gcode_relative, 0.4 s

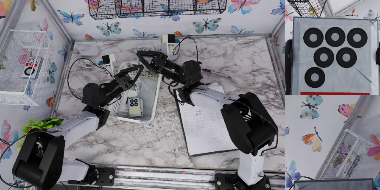R 402 82 312, 32 89 32, 48 14 -87, 57. L 360 84 289, 59 -79 18, -46 -14 87, 57. Camera 0 -5 854, 41 12 -90, 5 -99 -11

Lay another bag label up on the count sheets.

T1 G91 G1 X0.9 Y-0.2 Z0.0 A0.2 B-0.4 C-0.3 S76.5
T2 G91 G1 X0.2 Y-0.4 Z0.1 A0.0 B-0.1 C0.2 S45.7
